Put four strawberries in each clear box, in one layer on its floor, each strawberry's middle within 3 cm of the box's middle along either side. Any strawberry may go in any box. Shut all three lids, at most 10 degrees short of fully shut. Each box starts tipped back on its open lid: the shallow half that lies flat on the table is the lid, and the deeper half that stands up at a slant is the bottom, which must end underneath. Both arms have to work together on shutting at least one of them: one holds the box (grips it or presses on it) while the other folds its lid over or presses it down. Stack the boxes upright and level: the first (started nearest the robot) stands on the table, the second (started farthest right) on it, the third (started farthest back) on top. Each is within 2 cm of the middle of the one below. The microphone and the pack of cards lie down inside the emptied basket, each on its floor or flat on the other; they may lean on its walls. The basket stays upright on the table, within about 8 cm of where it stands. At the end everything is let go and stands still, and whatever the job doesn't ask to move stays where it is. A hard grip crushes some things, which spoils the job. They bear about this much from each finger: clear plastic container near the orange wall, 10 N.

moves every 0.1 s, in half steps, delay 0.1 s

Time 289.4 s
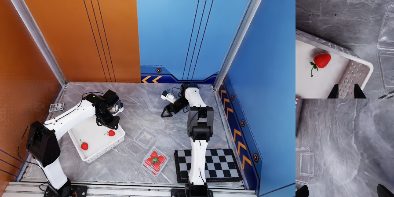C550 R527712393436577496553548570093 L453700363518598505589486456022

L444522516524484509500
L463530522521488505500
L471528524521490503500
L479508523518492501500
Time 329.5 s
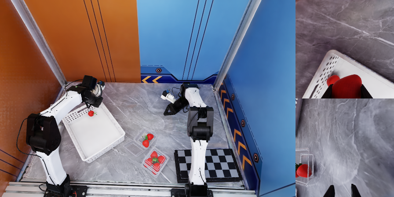C550 R527712393436577496553548570023 L425697406501589546592518464034

L567494417478464489500
L540492440485470494500
L541486451489470494500
L552488452491470493500
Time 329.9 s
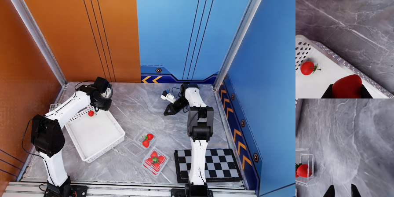C550 R527712393436577496553548570023 L438696396502593537596509473034

L563494448489468492500
L552502454489476496500
L550506454487474496500
L552508454485472496500
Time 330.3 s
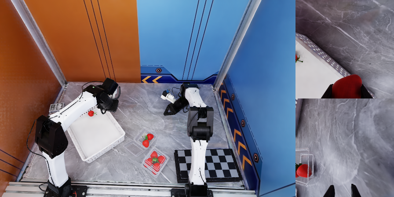C550 R527712393436577496553548570023 L449694391504594535598503482034

L561504451485470494500
L548504457490476498500
L548506453488474498500
L549506450488472498500
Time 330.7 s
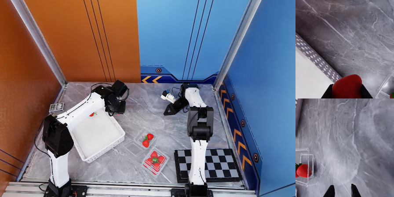C550 R527712393436577496553548570023 L460694386505595531600498492034

L559504451485470496500
L546506455488476498500
L546506453488474498500
L549508448485472496500
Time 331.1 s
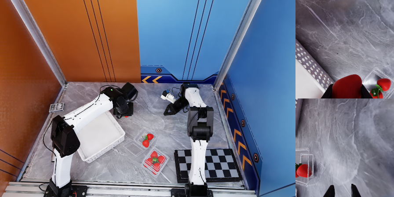C550 R527712393436577496553548570023 L471694381506595529600493502034

L561506447485470494500
L547508451486478498500
L549510448483476496500
L549512446483474496500
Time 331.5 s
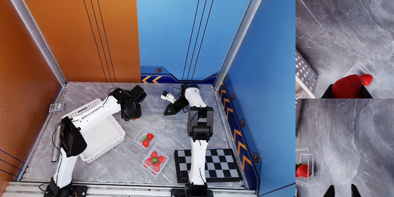C550 R527712393436577496553548570023 L482694376509596526598488513034

L559512445483470496500
L541514451484476498500
L530540455482482505500
L513566462481484511500
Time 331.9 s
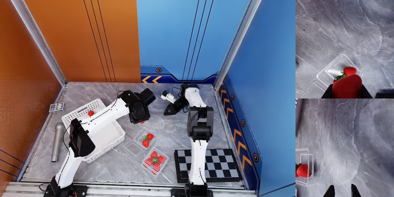C550 R527712393436577496553548570023 L493695371512597523596483523034

L510580470482486515500
L504592475482490517500
L501586478486494514500
L497574482490496514500
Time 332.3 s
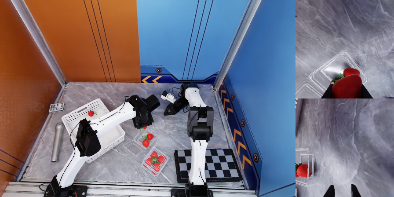C550 R527712393436577496553548570023 L495706369506598516595489530034

L492564485490496512500
L492552487492498511500
L490548485492498511500
L487544484494498511500
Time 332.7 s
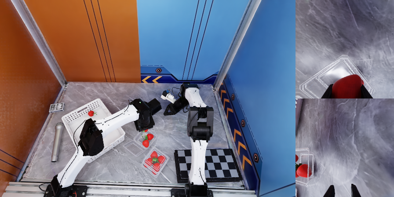C550 R527712393436577496553548570023 L496714369504599514595492531034

L486542484493498509500
L484540484493498509500
L486536486495500509500
L488532486495500509500
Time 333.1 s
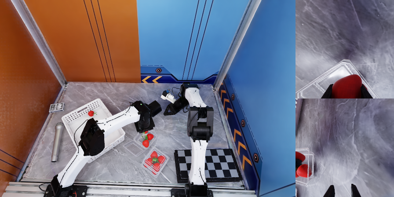C550 R527712393436577496553548570023 L496718369503599513595493531034

L488534486495500509500
L486532486495500509500
L484530484494500511500
L483526482494500511500
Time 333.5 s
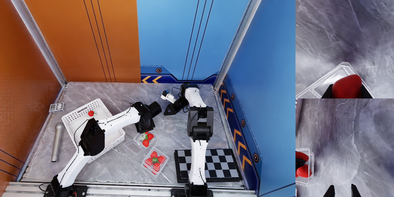C550 R527712393436577496553548570023 L497720370504599514595492531034

L483522480494500511500
L483520480494500511500
L483520482494500511500
L481520483494500511500
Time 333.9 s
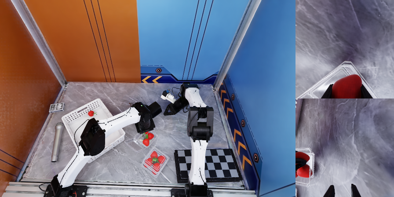C550 R527712393436577496553548570023 L497721370504599514595492531034

L481520483494500511500
L484514486495500509500
L489504492
L495498497
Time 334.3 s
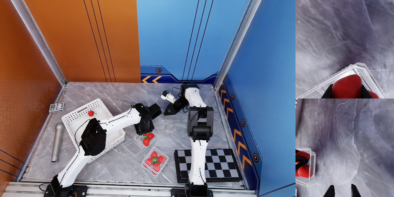C550 R527712393436577496553548570023 L495724368500599511595496531034

L498496498
L500494500
L500494502
L500494502
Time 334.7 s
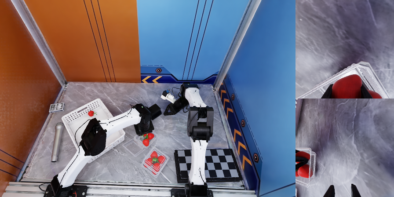C550 R527712393436577496553548570023 L494724367499599510595498531034

L500494502
L500494502
L500496502
L500496502
L502496502
L502494502
L502494502
L502494502
L502494502
L502494502
L502494502
L502494502502500498514
L502496502502500498508
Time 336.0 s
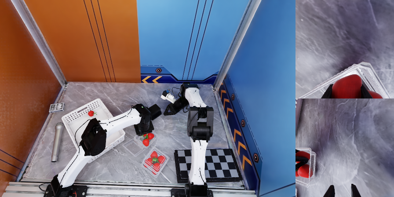C550 R527712393436577496553548570023 L494724367499599510595498531036

L502494502
L502496502
L502494502
L502494502
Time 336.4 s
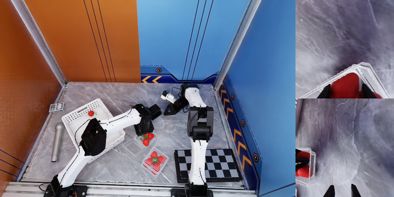C550 R527712393436577496553548570023 L494724367499599511595498531042

L500494500
L500496500
hold
L502480498
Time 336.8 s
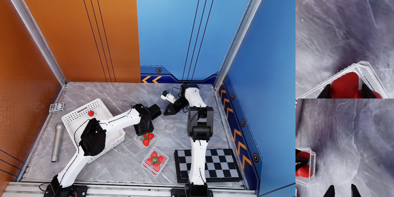C550 R527712393436577496553548570023 L494724367499599511595497531042

L499464496
L499434496504498499500
L501410496510498499500
L491384495518498497500
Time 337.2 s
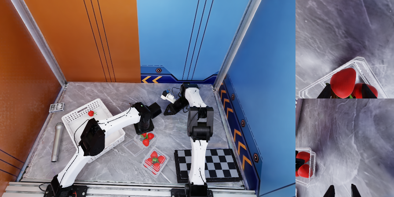C550 R527712393436577496553548570023 L495719368500599512595496532042

L479368497524498498500
L449396508519498503500
L426430521513498506500
L411468525506498511500
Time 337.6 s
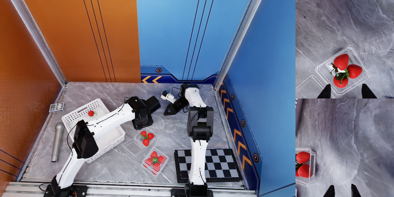C550 R527712393436577496553548570023 L493700367504597524594488531042

L427500525500498514500
L432510530502500512500
L431512528501504510500
L416508531501504510500
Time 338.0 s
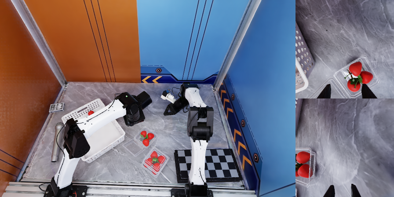C550 R527712393436577496553548570023 L481697370499597525594493533042

L436496534505504505500
L439494537507504505500
L437500536507506505500
L422508536503506508500
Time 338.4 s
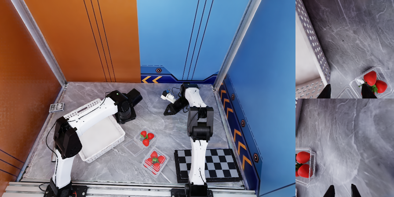C550 R527712393436577496553548570023 L469697374496597525594495534042

L436504534503504506500
L437500536505504505500
L436502534505506507500
L422504534503506508500
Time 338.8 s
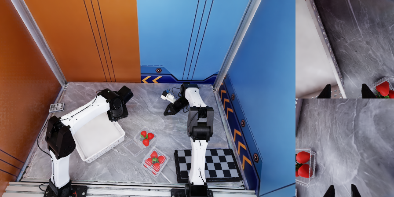C550 R527712393436577496553548570023 L458697378493596526594497534042

L436502532503504508500
L436502532505504507500
L434504532505506507500
L422506534503506508500
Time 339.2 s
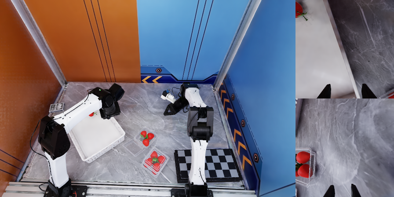C550 R527712393436577496553548570023 L447697382491596527594499534042

L434502532503504506500
L434502534503506508500
L434502532503508508500
L422504534503506508500
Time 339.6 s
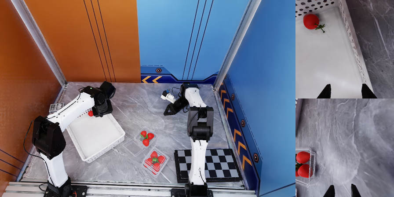C550 R527712393436577496553548570023 L436697385488595528594502534042

L434504530503504508500
L436504532505504507500
L434506534505506507500
L422508536503506508500
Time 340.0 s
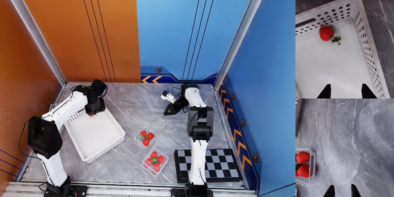C550 R527712393436577496553548570023 L425697389485595529594504535042

L434504532503504506500
L450524532503506506500
L466542529503508504500
L470554529501508504500
